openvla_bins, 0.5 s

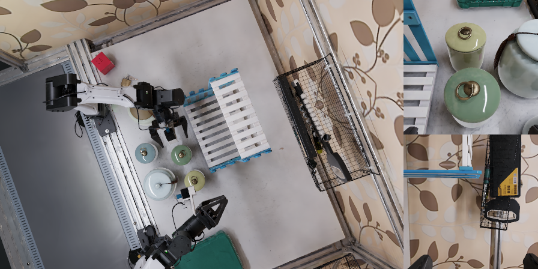R 67 212 997, 75 -66 5, 1 -7 -100, 76. L -103 18 1157, 31 82 48, -93 37 -3, 90. Camera 1296, 0 -5 -100

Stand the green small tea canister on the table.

done
